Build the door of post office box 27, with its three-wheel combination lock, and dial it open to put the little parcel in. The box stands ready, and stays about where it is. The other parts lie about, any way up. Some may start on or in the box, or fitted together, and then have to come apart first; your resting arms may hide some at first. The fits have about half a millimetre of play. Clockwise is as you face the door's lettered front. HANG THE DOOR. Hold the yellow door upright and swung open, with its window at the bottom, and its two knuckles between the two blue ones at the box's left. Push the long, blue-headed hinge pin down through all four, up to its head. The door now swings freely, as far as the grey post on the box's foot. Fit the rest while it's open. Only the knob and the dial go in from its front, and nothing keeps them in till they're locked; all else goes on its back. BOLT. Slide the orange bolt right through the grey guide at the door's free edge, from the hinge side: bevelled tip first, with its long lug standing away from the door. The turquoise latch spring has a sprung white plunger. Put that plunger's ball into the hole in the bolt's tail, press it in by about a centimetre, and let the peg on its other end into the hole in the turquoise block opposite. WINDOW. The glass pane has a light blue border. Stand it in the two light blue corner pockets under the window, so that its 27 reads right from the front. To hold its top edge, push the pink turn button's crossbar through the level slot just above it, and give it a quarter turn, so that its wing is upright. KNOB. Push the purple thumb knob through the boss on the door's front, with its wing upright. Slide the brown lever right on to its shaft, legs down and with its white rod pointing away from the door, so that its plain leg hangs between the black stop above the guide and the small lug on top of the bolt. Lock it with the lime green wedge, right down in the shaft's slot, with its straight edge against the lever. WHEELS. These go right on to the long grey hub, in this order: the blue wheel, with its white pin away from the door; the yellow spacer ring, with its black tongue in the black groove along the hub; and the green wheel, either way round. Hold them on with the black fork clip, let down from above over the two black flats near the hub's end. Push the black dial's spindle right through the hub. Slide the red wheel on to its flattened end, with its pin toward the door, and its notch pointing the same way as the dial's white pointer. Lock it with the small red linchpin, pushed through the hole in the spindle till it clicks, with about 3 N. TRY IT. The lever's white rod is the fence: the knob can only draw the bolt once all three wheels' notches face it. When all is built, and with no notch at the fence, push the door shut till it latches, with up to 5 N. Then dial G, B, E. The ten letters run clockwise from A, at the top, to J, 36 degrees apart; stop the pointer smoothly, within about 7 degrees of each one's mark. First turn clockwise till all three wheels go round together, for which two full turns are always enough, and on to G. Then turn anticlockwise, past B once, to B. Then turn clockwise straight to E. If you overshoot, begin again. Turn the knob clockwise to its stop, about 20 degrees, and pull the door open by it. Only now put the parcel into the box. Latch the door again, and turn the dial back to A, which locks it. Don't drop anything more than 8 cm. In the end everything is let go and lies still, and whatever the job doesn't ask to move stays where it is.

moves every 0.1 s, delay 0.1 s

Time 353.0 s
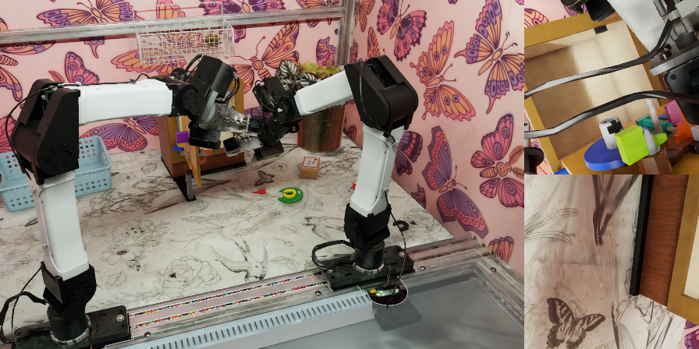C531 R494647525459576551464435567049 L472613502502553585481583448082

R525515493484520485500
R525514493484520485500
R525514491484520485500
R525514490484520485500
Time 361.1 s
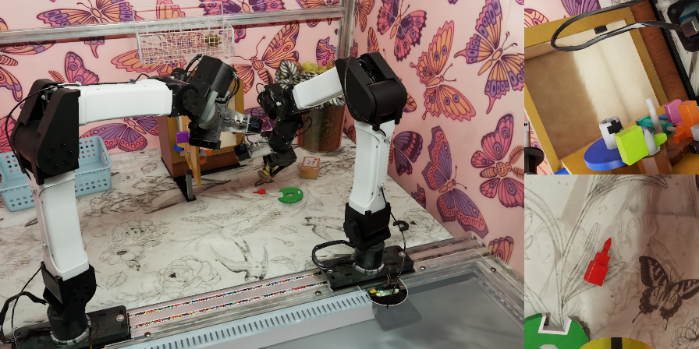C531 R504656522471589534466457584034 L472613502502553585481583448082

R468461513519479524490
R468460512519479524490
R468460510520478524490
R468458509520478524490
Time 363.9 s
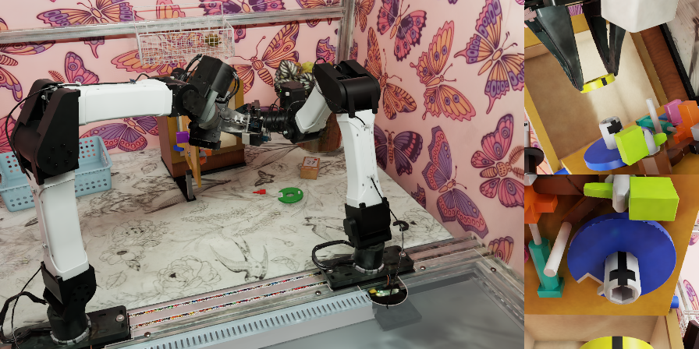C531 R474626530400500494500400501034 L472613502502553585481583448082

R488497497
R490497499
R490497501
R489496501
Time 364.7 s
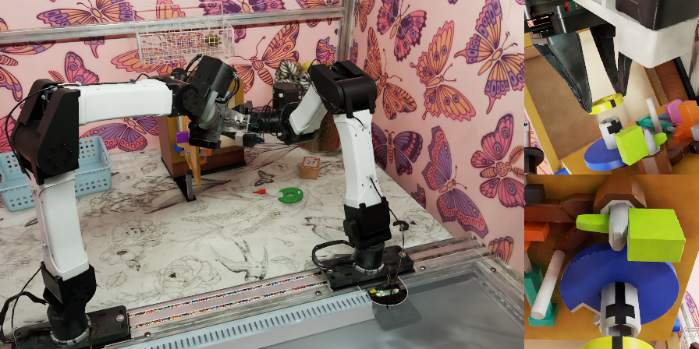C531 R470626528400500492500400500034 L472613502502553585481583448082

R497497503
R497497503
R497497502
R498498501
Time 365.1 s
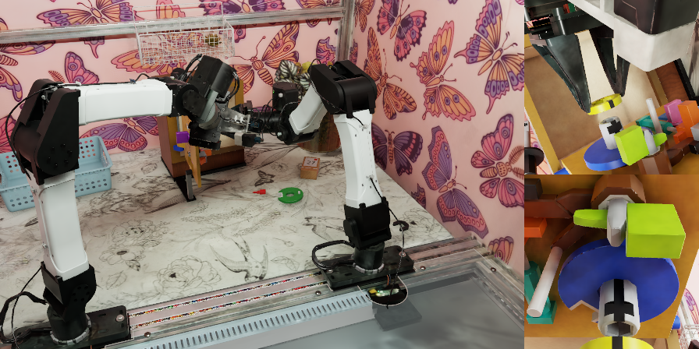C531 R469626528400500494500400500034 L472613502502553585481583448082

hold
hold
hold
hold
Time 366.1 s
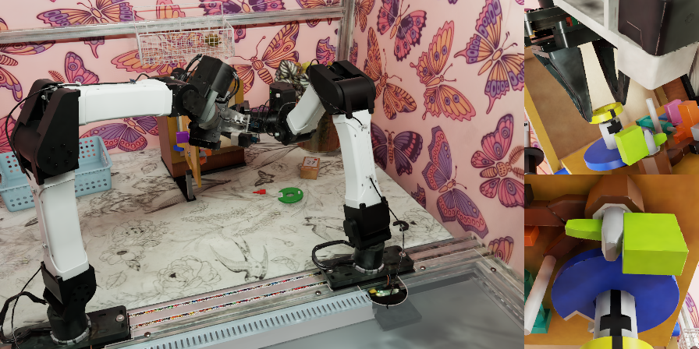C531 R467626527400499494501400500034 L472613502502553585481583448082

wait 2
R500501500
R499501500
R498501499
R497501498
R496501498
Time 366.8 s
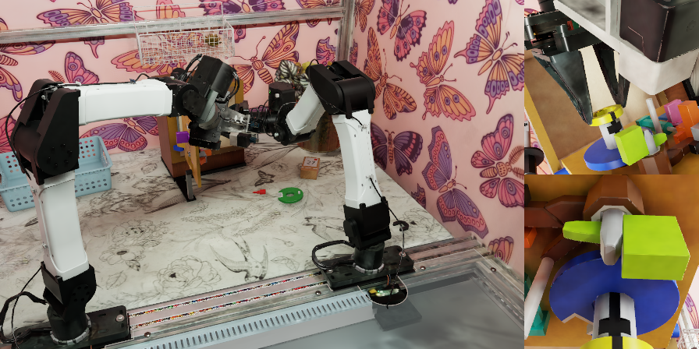C531 R467626527400499494501400500034 L472613502502553585481583448082

R496501498
R496501499
R497501499
R498501500
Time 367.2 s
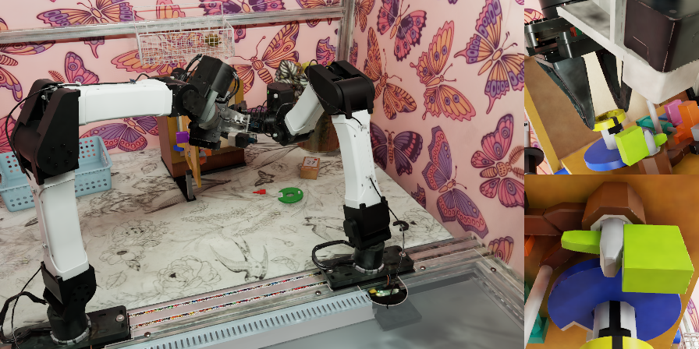C531 R466626527400499494501400500034 L472613502502553585481583448082

hold
hold
hold
hold
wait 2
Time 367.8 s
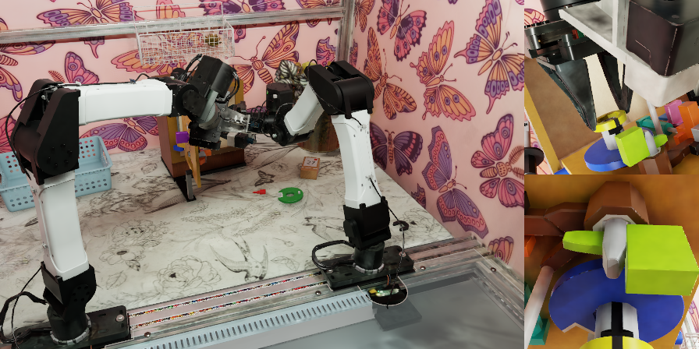C531 R465626527400499494501400500034 L472613502502553585481583448082

hold
R498500499
R496500498
R493500497
R492500497
R493500498
R493500498
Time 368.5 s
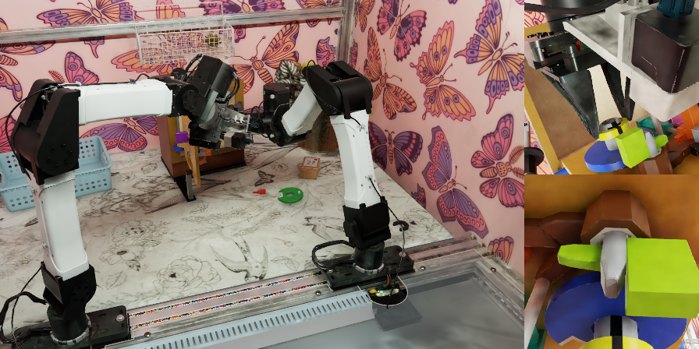C531 R463626526400499494501400500034 L472613502502553585481583448082

R493500498
R494500498
R494500498
R495500498
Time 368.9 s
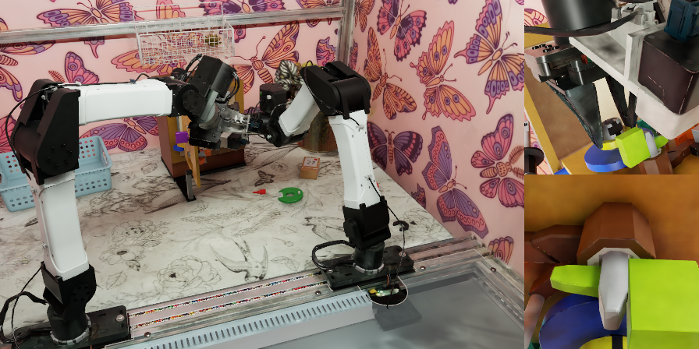C531 R461626525400499494501400499034 L472613502502553585481583448082

R496500499
R498500499
hold
hold
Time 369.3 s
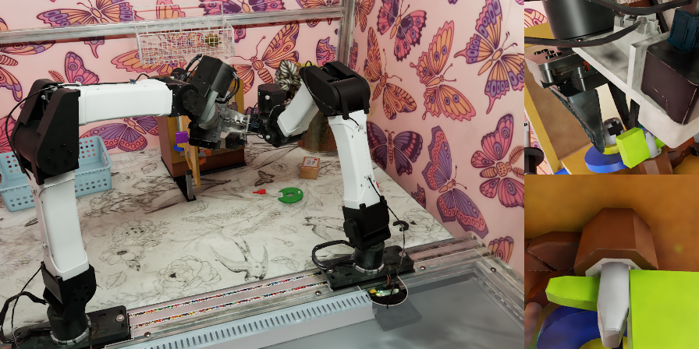C531 R460626525400499494501400499034 L472613502502553585481583448082

R499500499500500500514
R499500499500500500511
R499500499500500500510
R500503499
R501503499
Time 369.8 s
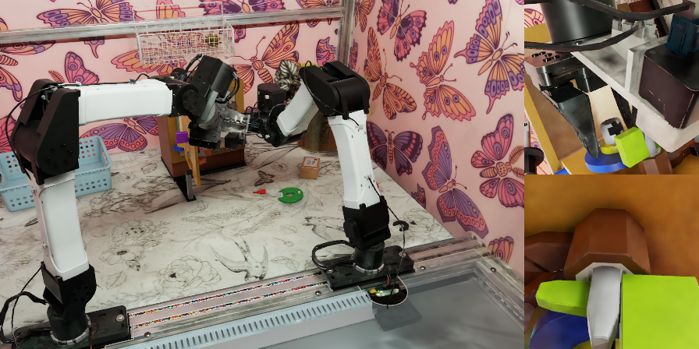C531 R460625525400499494501400499045 L472613502502553585481583448082

R501503499
R501503499
R501503499
R503503500
R505503501
R511503501
R516503501
R523503501
R530504501499500498500
R532503500499502496500
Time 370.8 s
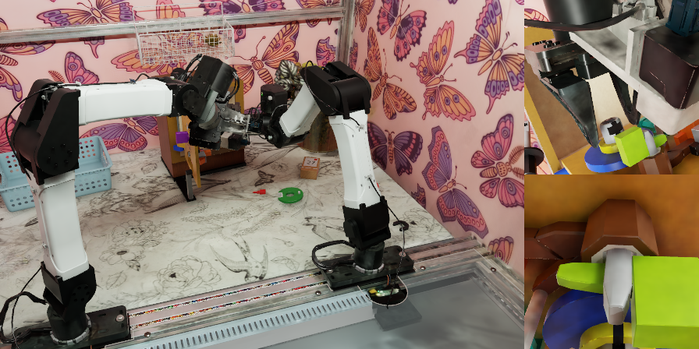C531 R463627526400500495500400501045 L472613502502553585481583448082

R531495498501502495500
R527497497500505492540
R523500496499507489540
R520506496498509485522
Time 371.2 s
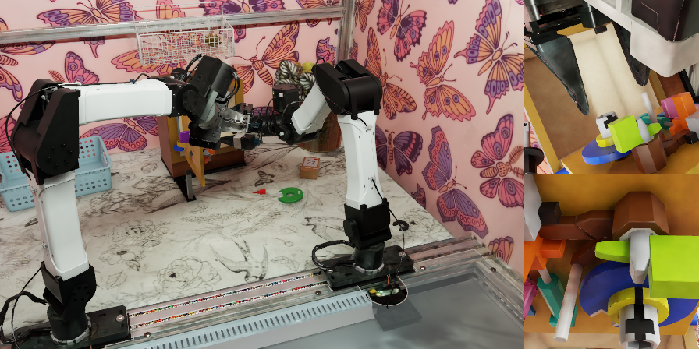C531 R471629526400506499494400504073 L472613502502553585481583448082

R521512497496511482500
R522517499495513480500
R524519499494515479500
R524520498494515478500
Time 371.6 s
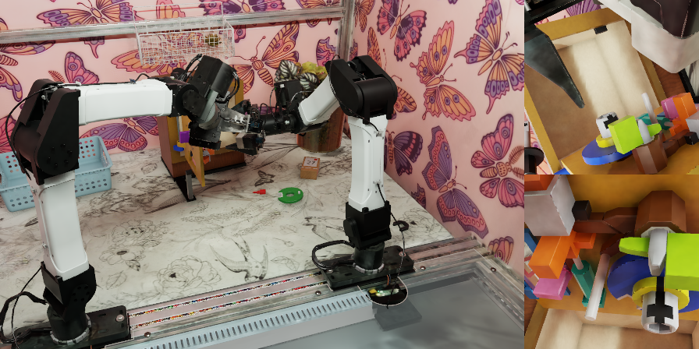C531 R476632525404525510476404512084 L472613502502553585481583448082

R524520497494515477500
R524520496493515477500
R524518498494515477500
R523514498494514478500
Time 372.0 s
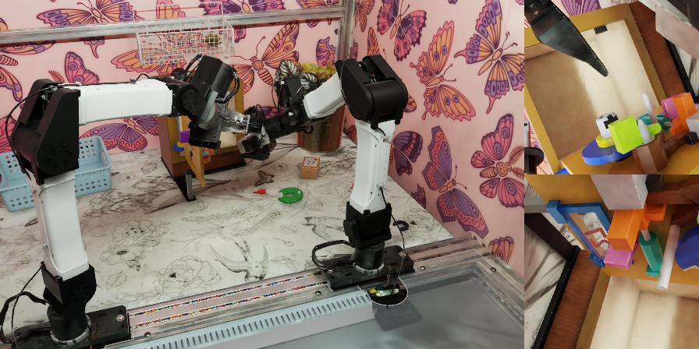C531 R483640524414548520458413526084 L472613502502553585481583448082

R523510499495514478500
R523507500496515479500
R524506500496515479500
R524506500496515479500
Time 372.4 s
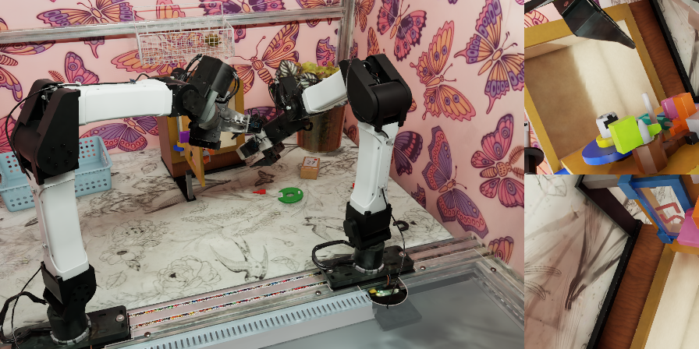C531 R489646522431567526444427539084 L472613502502553585481583448082

R525506501496516479500
R525506500495516479500
R525507500495516479500
R525508500494517479500
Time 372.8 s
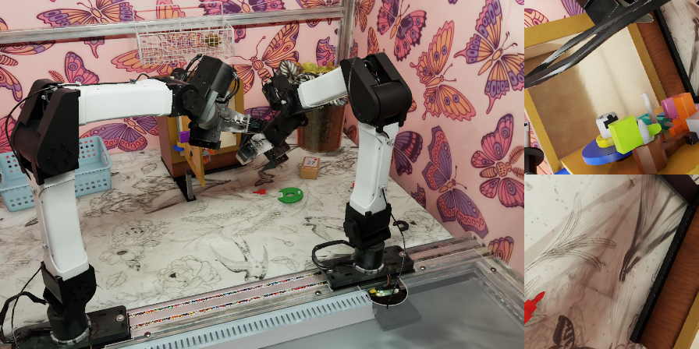C531 R494649522448580530436441550084 L472613502502553585481583448082

R526512500494517478500
R527515499493517478500
R527514498493517478500
R527512498493517478500
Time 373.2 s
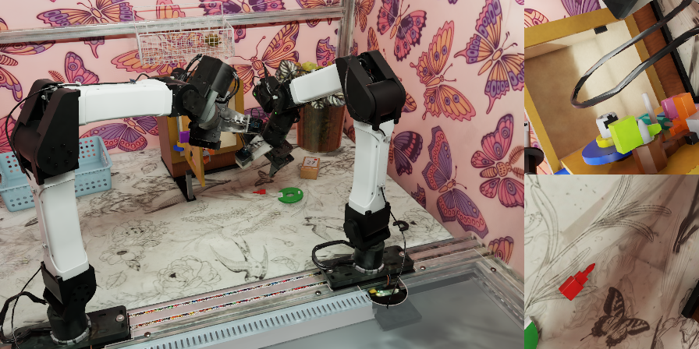C531 R500653521471591530434459563084 L472613502502553585481583448082

R526511498493516478500
R527511497493516478500
R527511495493516478500
R522507495495512484500
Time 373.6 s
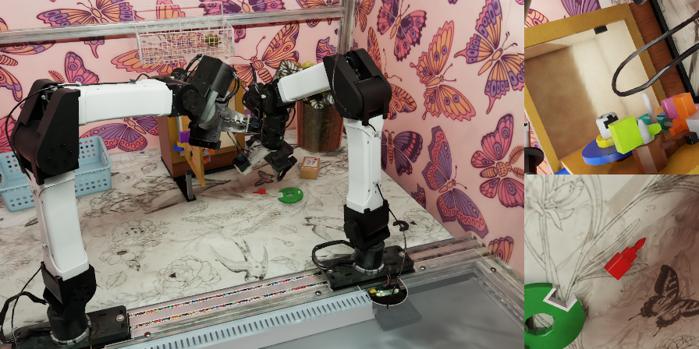C531 R506658521496597525437477575084 L472613502502553585481583448082

R520505495496511485500
R519503496496510486500
R516503498496509486500
R513502497496507490500
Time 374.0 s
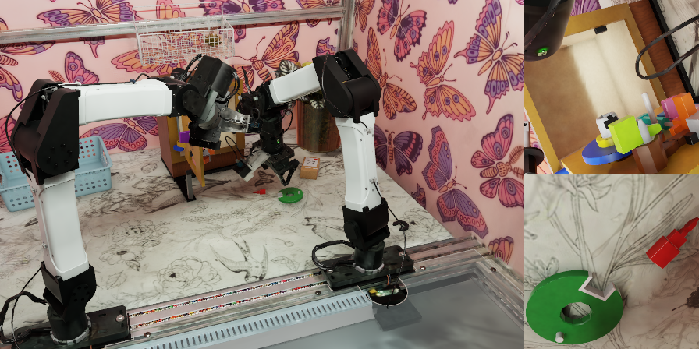C531 R511661520512597520443490582084 L472613502502553585481583448082

R513501496497506491500
R512500496497506491500
R512500497497506490500
R510500497497505491500
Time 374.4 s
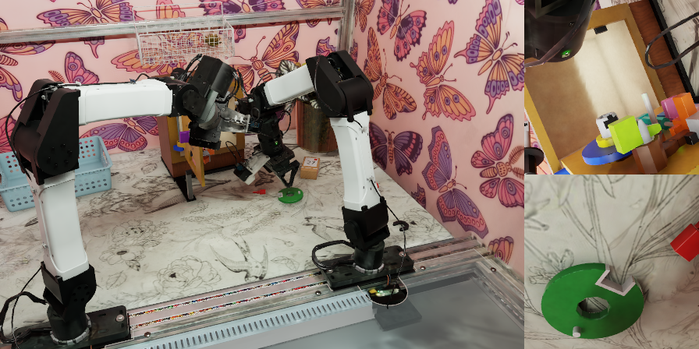C531 R513663520522596517448497586084 L472613502502553585481583448082

R510500496497504492500
R510499496497504493500
R508498497497503495500
R507497497498501496500
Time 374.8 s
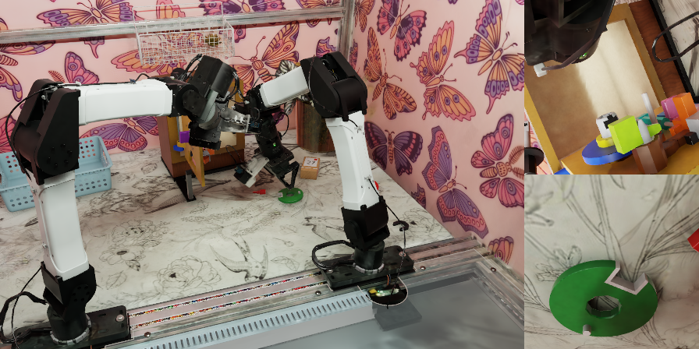C531 R515664519529595514452502588084 L472613502502553585481583448082

R505496497498500497500
R505496497498500498500
R504496497
R504496498
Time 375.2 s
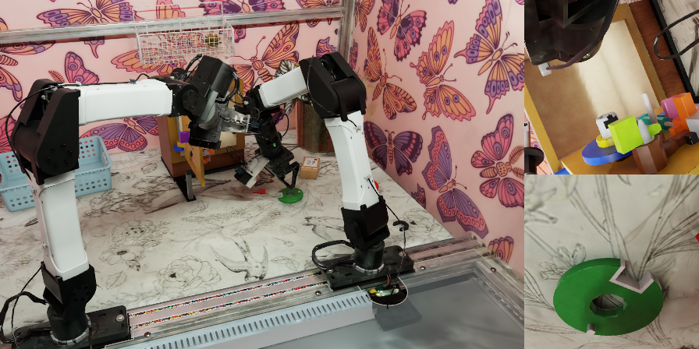C531 R515664519530594513453503588084 L472613502502553585481583448082

R503497499
R502498499
R502499499
hold
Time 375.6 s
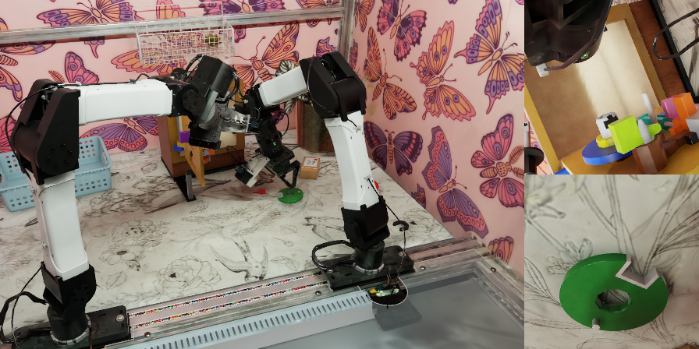C531 R516663518531594512453504588084 L472613502502553585481583448082

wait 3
R501503501
R503507502
R505514503
R507522504
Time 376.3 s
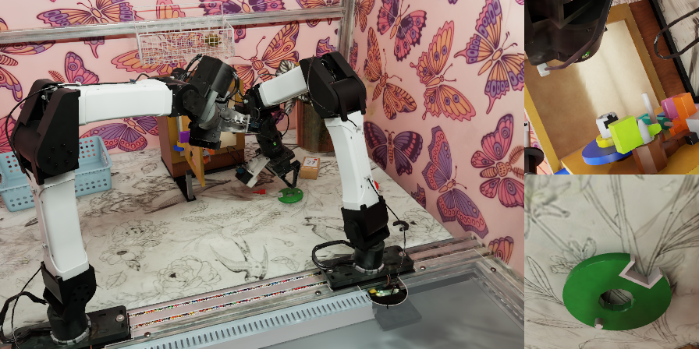C531 R516663518531594512453505588084 L472613502502553585481583448082

R507520503
R506521504
R504519505
R505520505501499500500
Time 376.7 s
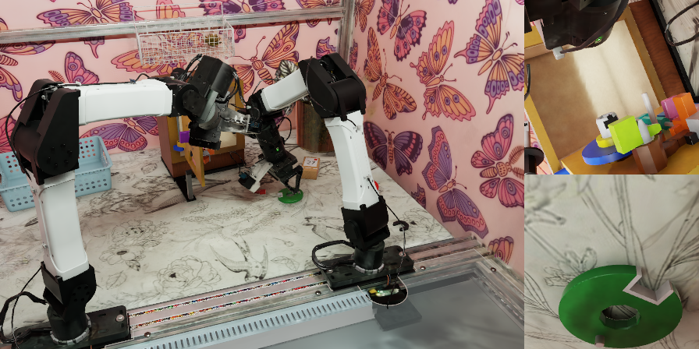C531 R518668519531594511453505588084 L472613502502553585481583448082

R505519504
R504517504
R504515503
R504515503
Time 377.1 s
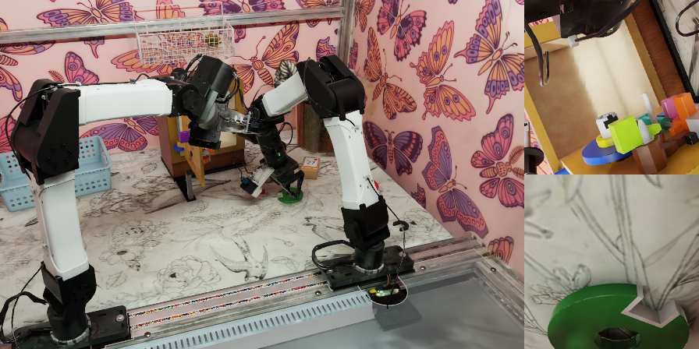C531 R519672520532594512452505588084 L472613502502553585481583448082

R505513502
R504513502
R504512501
R503510501
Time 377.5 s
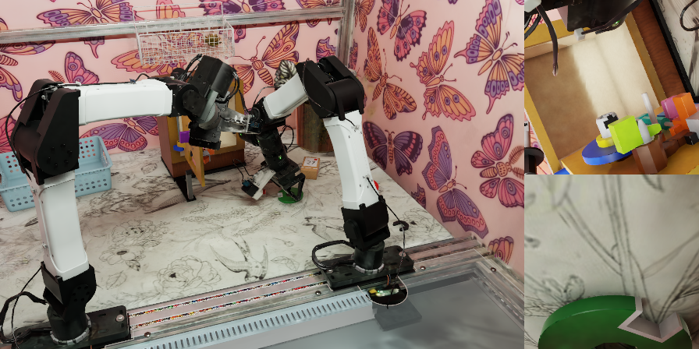C531 R520674520531594512452505588084 L472613502502553585481583448082

R503509500
R503507500
R503507500
R504507500
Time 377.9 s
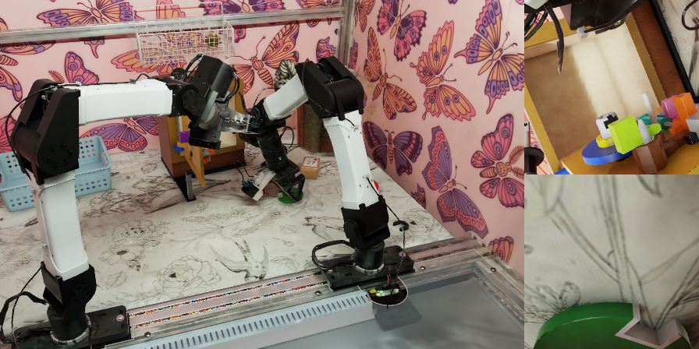C531 R520674520531594512452504588084 L472613502502553585481583448082

R504507500
R503506500500500499460
R501503500500500500460
R500501500500500500460
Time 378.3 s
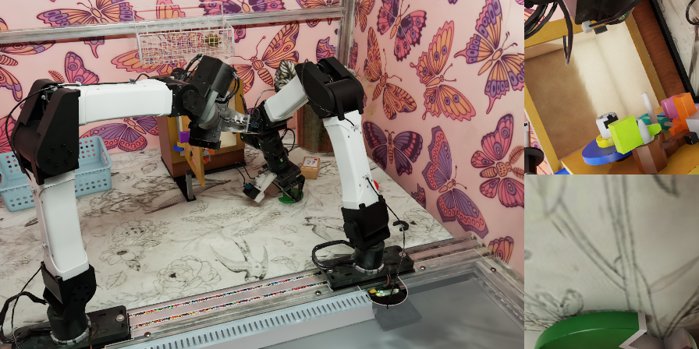C531 R521676520532594512452505588071 L472613502502553585481583448082

R500501500500500500460
R500501500500500500460
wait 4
R500497500
R499493500
R497485500499500503490
R495476501499500505490
R489468501497500510490
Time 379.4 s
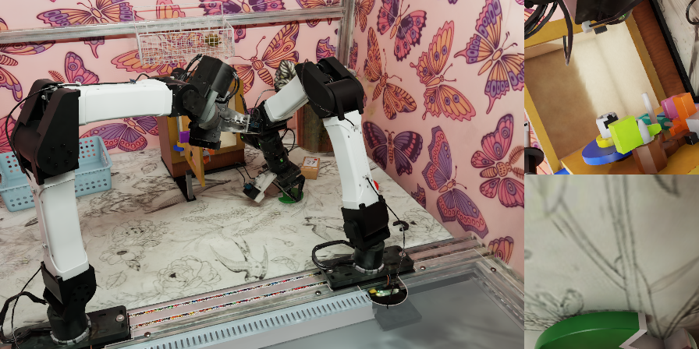C531 R521676520532594512452505588071 L472613502502553585481583448082

R483460502496500515490
R477457502495499522490
R473457501494499526490
R471459499492498528490
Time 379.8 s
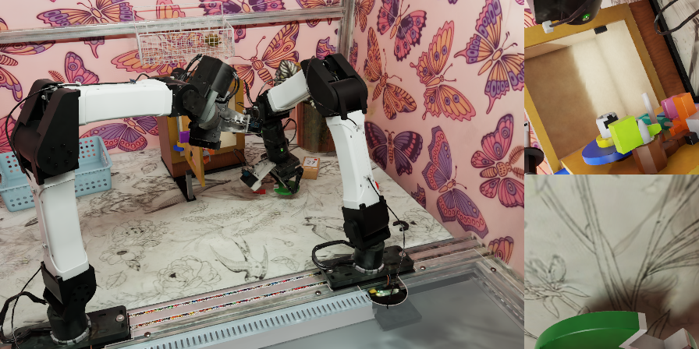C531 R517670522520598508452502588071 L472613502502553585481583448082

R468460498492498530490
R466460497492497531490
R466459497492497531490
R464456498493497532490
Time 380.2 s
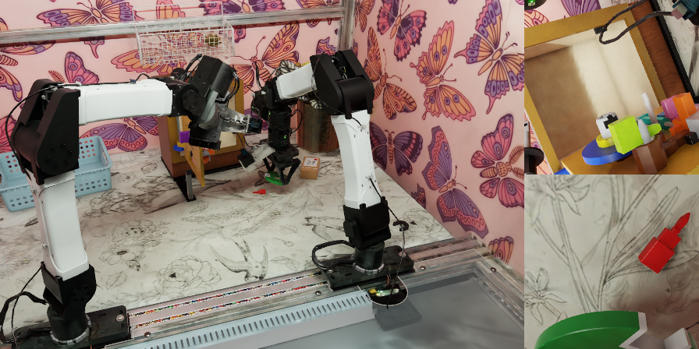C531 R511664524496600501453497588071 L472613502502553585481583448082

R464455498493497533490
R464455497493497533490
R464454497492497533490
R463453498492497533490
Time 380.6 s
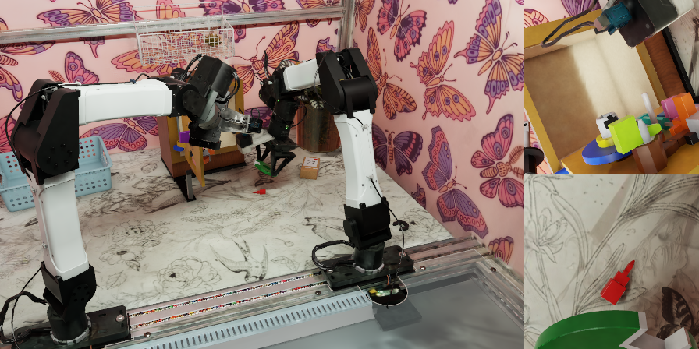C531 R502656525467594494454490588071 L472613502502553585481583448082

R463454498492497533490
R463457497491497533490
R464460496490497533490
R464460498490498533490
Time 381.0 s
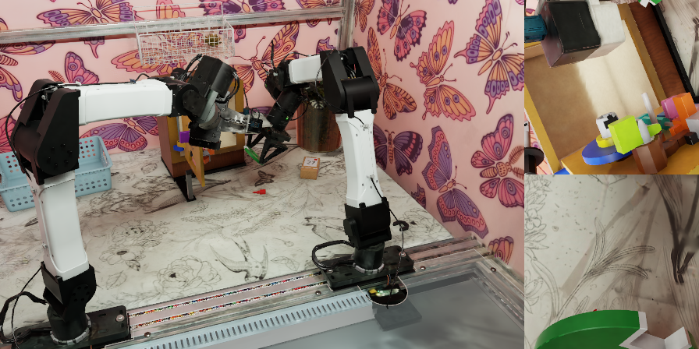C531 R495648526446584489456484588071 L472613502502553585481583448082

R464457501491498534490
R464454504492498535490
R464452505493499535490
R466451505492499535490
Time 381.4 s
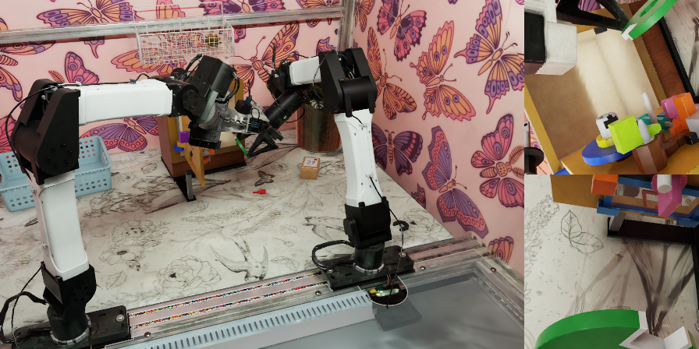C531 R487642527427566481460480589071 L472613502502553585481583448082

R467451505492499535490
R470455502492498532490
R473459500492497529490
R479466497493496523490
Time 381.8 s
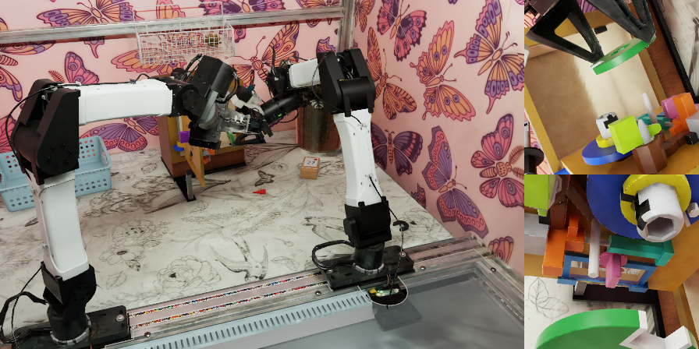C531 R479633529411541480468475591071 L472613502502553585481583448082

R484470497494496519490
R489475496496496514490
R492479494497496510490
R494482493497497508490
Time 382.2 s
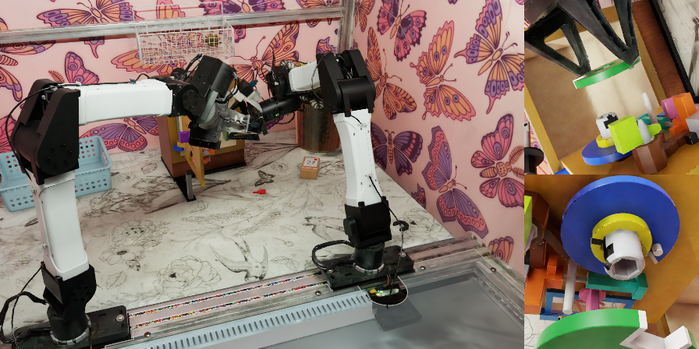C531 R476630530407531479470474592071 L472613502502553585481583448082

R495484493497497507490
R492485492498497506490
R489482491499496506490
R488484491499497505490
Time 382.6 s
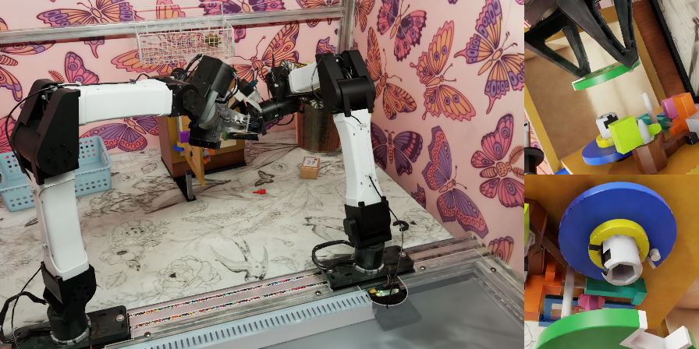C531 R475630530407529478470475592071 L472613502502553585481583448082

R488485492499497504490
R489486493500498504490
R491486494500498504490
R491487494501499504490
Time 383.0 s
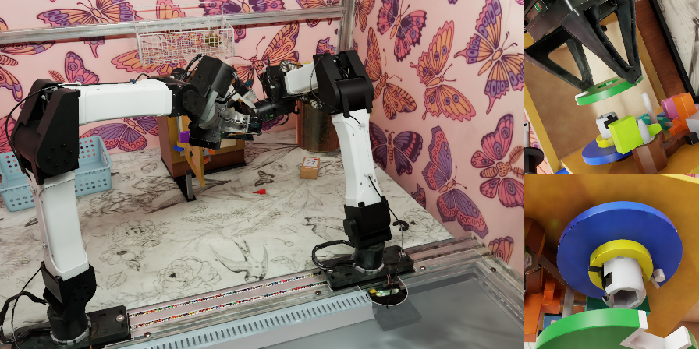C531 R472629529407528476469475592071 L472613502502553585481583448082

R491486493501499503490
R493486494501499503490
R495483496502499503490
R498483497502499503490
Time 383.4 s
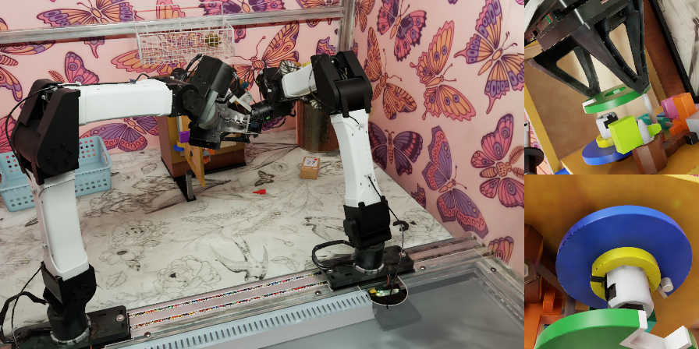C531 R470630528407527476469477592071 L472613502502553585481583448082

R499484497502499503490
R499484497502499503490
R499484497502499503490
R499484497502499503490
R499485497503499503490
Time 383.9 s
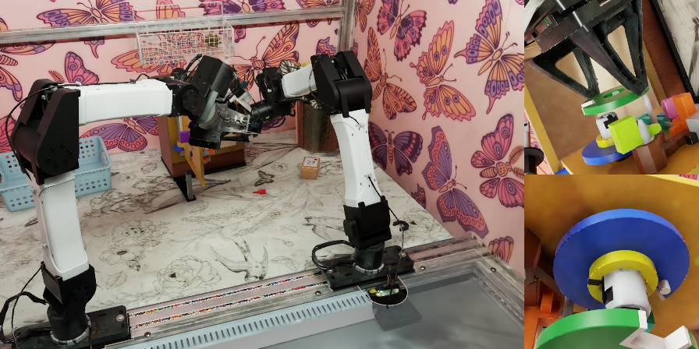C531 R470630528407527476469477592071 L472613502502553585481583448082

R499488497502499503490
R499492498
R499498499
hold
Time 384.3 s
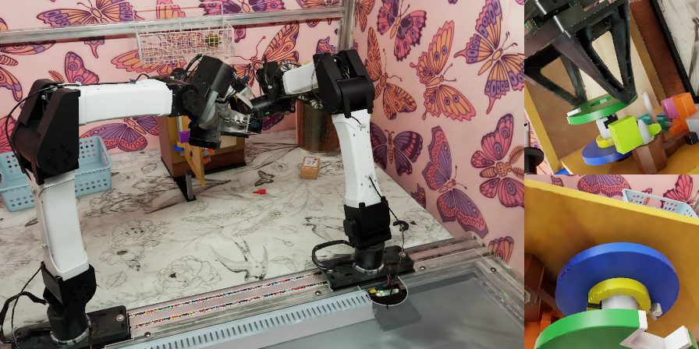C531 R470626527406524476469474592071 L472613502502553585481583448082

R500502500
R500503500
R500503500
R500503500
R500503500
R500503500
R500503500
R500503500
R500502500
R500502500
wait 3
R499501500
R498501499
R495501498500499499490
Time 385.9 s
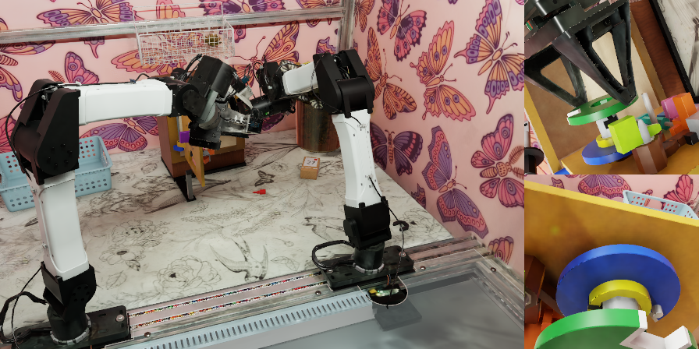C531 R470626527406524475469474592071 L472613502502553585481583448082

R494501498
R494500499
R495500501
R497500503
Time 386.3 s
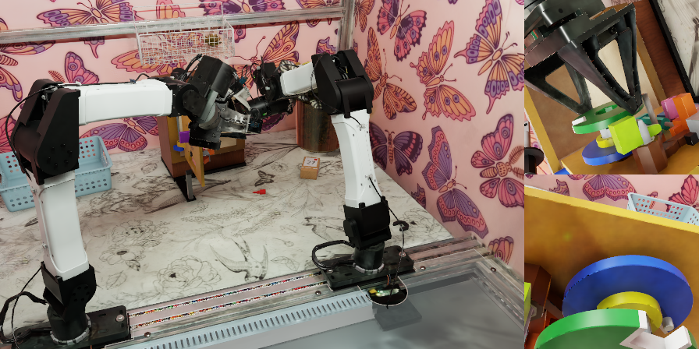C531 R468626525407524474468475591071 L472613502502553585481583448082

R497500504
R498500504
R498500504
R498501504
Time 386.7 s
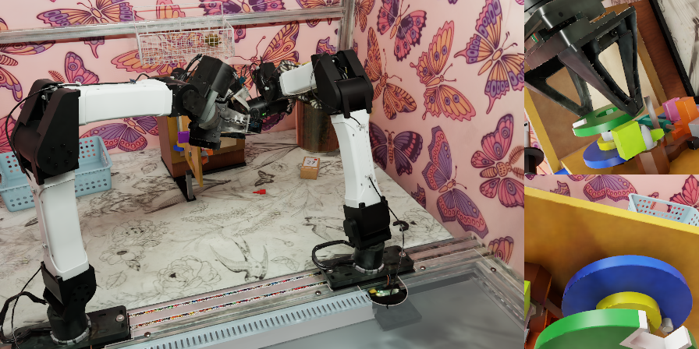C531 R468626525407524474468475591071 L472613502502553585481583448082

R497501504502501498490
R496501503
R496500503
R496501502
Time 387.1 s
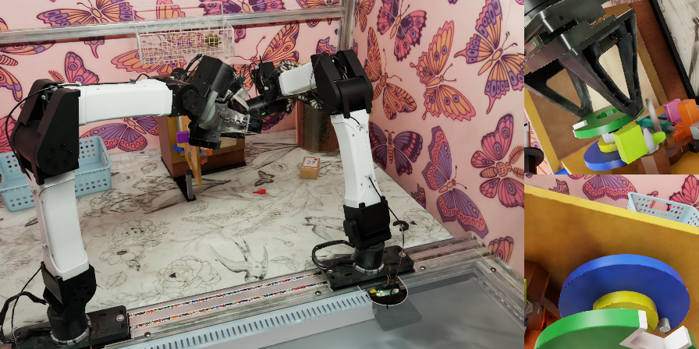C531 R467626525407525474468475591071 L472613502502553585481583448082

R496500502501500499490
R495500502
R495500502
R495500502
